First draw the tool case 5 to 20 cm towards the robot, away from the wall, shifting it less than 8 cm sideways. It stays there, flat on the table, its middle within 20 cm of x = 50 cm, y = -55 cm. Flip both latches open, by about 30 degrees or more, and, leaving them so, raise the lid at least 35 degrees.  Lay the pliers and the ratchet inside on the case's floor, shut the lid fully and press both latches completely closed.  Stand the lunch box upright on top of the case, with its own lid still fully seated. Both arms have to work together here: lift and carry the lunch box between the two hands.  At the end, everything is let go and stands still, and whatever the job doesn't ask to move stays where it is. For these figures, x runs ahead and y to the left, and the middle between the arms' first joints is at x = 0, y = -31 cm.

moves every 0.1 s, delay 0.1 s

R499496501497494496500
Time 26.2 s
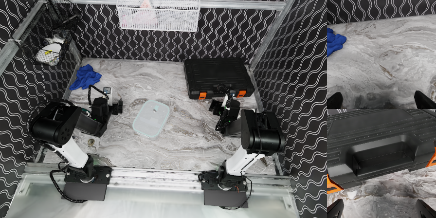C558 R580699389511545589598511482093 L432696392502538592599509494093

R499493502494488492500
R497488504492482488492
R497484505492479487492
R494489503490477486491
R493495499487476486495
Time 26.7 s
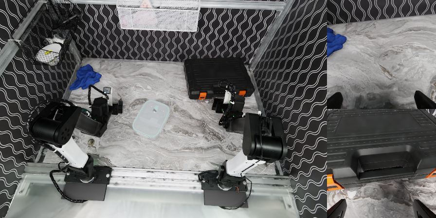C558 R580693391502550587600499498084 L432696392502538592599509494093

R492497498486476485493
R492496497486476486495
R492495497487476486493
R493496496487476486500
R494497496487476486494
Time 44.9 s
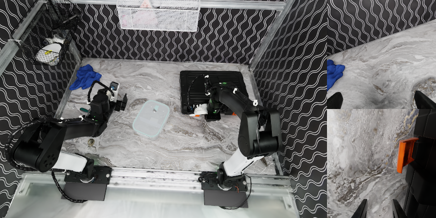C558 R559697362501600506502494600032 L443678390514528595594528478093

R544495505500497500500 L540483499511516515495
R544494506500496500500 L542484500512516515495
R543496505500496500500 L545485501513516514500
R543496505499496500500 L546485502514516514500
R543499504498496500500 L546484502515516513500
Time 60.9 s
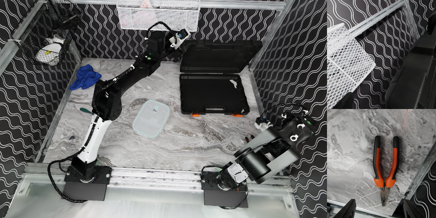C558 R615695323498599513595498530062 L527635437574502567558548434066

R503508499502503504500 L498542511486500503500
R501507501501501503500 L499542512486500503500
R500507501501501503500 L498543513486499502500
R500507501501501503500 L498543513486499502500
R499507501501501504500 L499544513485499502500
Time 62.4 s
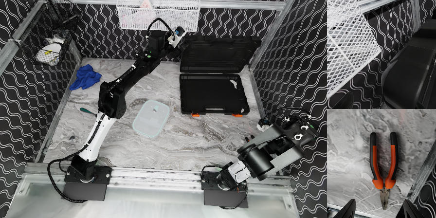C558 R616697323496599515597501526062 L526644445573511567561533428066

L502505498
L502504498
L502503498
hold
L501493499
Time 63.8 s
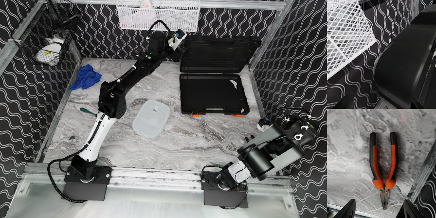C558 R616697323495599515597501525062 L526647445573513567560532427066

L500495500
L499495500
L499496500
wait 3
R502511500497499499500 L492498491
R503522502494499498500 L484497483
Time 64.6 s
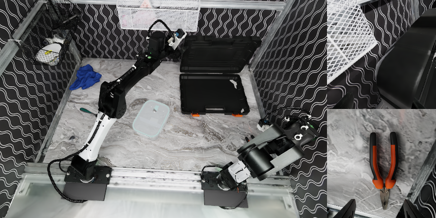C558 R616697322495599515597501525062 L526646445573512567561532427066

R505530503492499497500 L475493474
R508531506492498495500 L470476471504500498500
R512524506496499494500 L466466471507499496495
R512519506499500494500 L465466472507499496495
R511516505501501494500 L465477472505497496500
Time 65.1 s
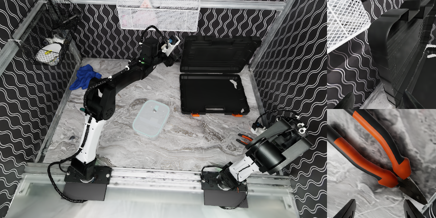C558 R615709322494600504596505527062 L515648434573516567560531426061

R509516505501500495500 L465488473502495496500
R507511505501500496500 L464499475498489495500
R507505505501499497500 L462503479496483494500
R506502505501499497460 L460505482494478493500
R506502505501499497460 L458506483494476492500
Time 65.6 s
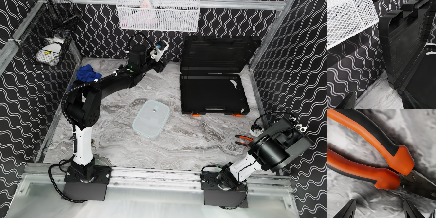C558 R616713323496600504596503527044 L502650424565517574569527433061

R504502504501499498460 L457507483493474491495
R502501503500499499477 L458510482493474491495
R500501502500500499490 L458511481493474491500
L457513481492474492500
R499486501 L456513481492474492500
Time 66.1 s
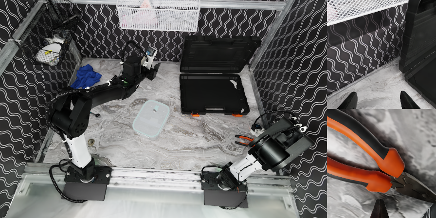C558 R618713323498600504596501527000 L489654418545521587586517451056

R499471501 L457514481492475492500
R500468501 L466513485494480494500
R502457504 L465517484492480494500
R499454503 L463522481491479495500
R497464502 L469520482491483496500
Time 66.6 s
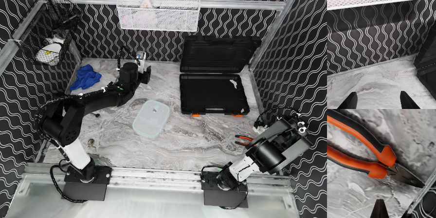C558 R618703324499600504596500527000 L475657413523525594597506475056

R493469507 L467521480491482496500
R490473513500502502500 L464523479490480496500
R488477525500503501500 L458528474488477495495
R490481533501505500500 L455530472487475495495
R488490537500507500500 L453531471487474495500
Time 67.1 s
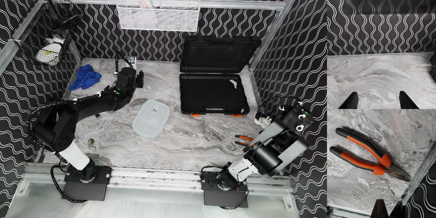C558 R615695332499600505596500528000 L464662408504532594600497496052

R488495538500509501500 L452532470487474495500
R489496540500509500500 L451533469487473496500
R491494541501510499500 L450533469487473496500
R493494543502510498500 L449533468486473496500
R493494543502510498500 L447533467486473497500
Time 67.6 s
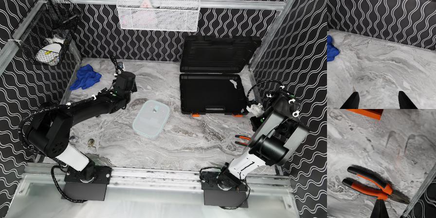C558 R609695348497600503597502523000 L450669401483544588597490524052

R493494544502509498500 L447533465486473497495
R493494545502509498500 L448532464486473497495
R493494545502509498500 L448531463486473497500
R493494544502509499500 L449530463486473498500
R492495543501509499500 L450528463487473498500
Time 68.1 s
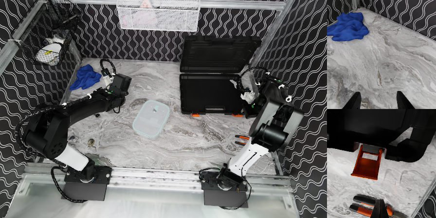C558 R606696366498600504599501517000 L434678393464558573585488552047

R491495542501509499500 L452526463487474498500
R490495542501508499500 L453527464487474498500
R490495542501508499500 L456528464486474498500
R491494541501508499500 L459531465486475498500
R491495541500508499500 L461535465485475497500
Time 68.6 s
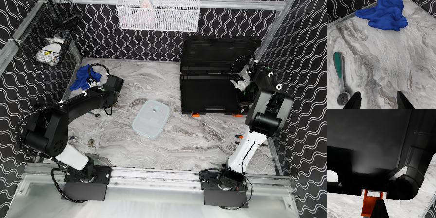C558 R601696384499600505599500510000 L418686386449568553564489576047

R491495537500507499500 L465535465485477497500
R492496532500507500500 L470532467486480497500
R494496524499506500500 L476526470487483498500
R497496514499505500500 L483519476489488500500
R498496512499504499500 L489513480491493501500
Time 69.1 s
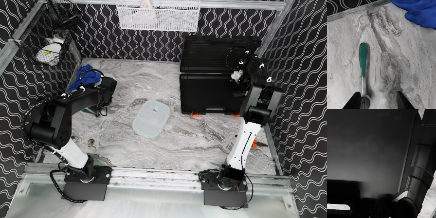C558 R598696397499600505600500505000 L409695380444575534546493589047

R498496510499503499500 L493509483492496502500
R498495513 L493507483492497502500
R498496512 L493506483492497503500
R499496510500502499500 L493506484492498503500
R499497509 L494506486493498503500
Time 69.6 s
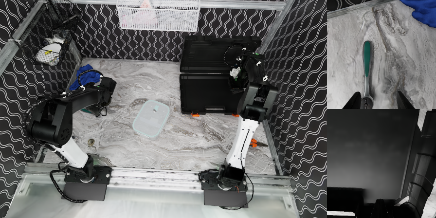C558 R597696402499600504600501502000 L408696379444577531542494590047

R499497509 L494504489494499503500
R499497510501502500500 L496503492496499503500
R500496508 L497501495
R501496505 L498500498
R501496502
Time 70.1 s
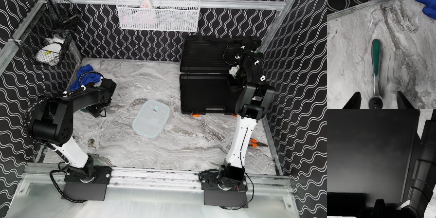C558 R596696404499600504600501501000 L407697376442577526541500591047

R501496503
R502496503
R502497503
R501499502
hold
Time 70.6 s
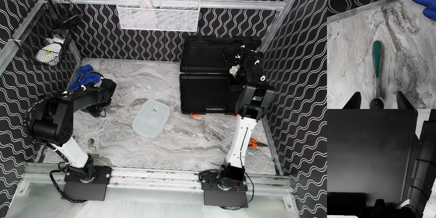C558 R596695405499600505600501500000 L406697376441576526541501591047

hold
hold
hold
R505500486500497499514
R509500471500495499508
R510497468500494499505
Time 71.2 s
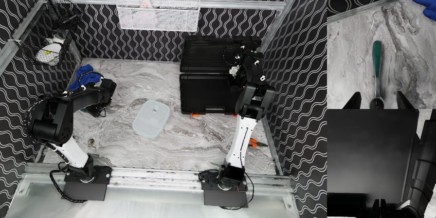C558 R595700400498600499600502501010 L406697376441576526541501591047

R515483474506488499504
R519477480510482498506
R519481471508476499510
R518485467506473499507
R517488465506471499511
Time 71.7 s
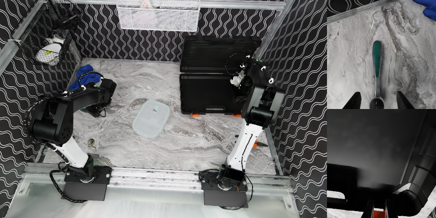C558 R600698386498600499598502519019 L406697376441576526541501591047

R516489464506470499507
R515488463506469499510
R514488464506469500507
R514489464505469500511
R513491462505469500508
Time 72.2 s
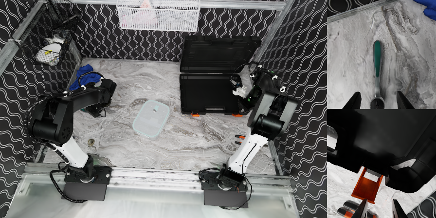C558 R606697369498600498587502549036 L406697376441576526541501591047

R512492461504469500510
R512492460504469500507
R512492461504469500510
R511494460504468501507
R510496462503469501511
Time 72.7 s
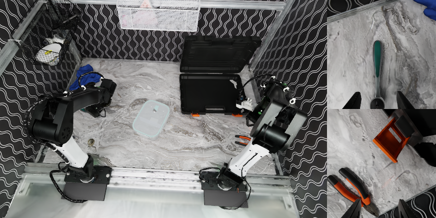C558 R611696353498600498567503574052 L406697376441576526541501591047

R507497466503471501508
R504497475503475500500
R502498479503479500507
R502499482503483500507
R502500482503486500500
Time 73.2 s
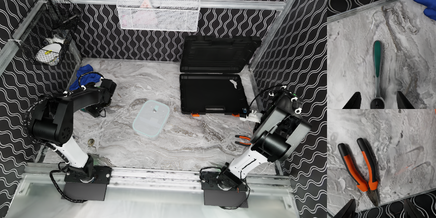C558 R614696342498600498545503589066 L406697376441576526541501591047

R501499484502489500500
R501498487502490500500
R500498488502491500500
R500499487502492500500
R499499486502493500500
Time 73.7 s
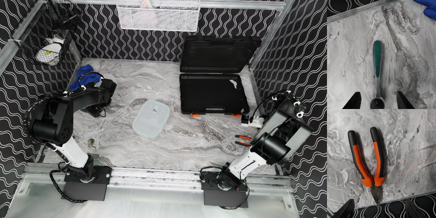C558 R615698338497600498536503593066 L406697376441576526541501591047

R499498489502494500500
R498498492502495500500
R498497494502496500500
R497497494
R497497494
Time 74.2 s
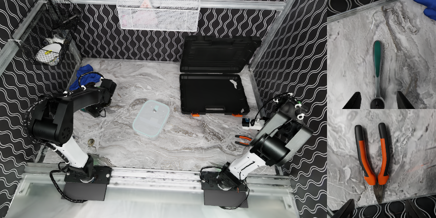C558 R616698337498600498532503595066 L406697376441576526541501591047

R497497494
R497497496
R498499498
R497500499
R498501499
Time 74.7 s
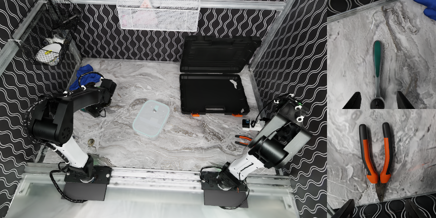C558 R615697335498600500531501595066 L406697376441576526541501591047

hold
hold
hold
R498511499
R497522499
R497530500
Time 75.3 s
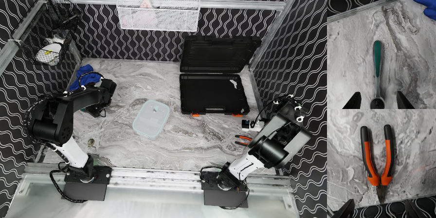C558 R614699335497600499531502595066 L406697376441576526541501591047

R500531504
R503528507
R504526507
R504523507
R504522507
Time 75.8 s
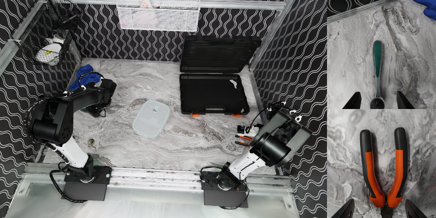C558 R613708333497600499531502595066 L406697376441576526541501591047

R503516506
R502510505
R502506505500501500460
R501505503500501500460
R500505502499501501460
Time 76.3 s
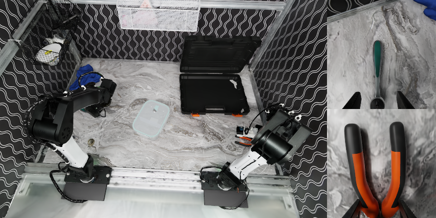C558 R614712334498600500531500595047 L406697376441576526541501591047

R500505503499501500460
R500505502499501500460
R500505502
R500505502
R500505502
R500505502
R500489502
R500473502
R500459503
R500449505
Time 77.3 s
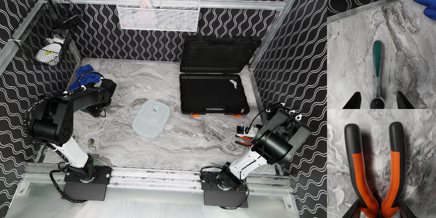C558 R614710335497600499531501595047 L406697376441576526541501591047

R495452508500503500490
R490460511499506501490
R485473518498513502490
R484481524498519502490
R485489531498523502490
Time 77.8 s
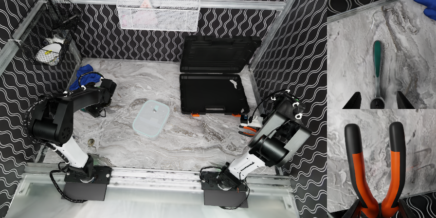C558 R613695342499600501538499593047 L406697376441576526541501591047

R486495535498526502490
R487497538499527501490
R487496540500528500490
R488495541500528500490
R489495541500528500490
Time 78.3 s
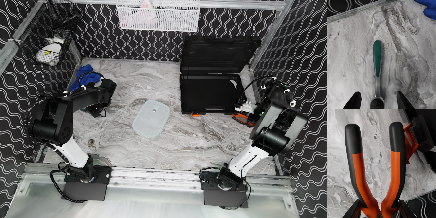C558 R608695356498600500559501581047 L406697376441576526541501591047

R489495541500528500490
R489496540500528500490
R488495540500528499490
R488496540500528499490
R488496540500528499490
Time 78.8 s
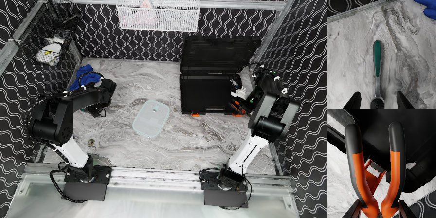C558 R604696375498600501582501557047 L406697376441576526541501591047

R489496540500528499490
R490496540500528499490
R490495540500527499490
R490495536500526499490
R491496531499523499490
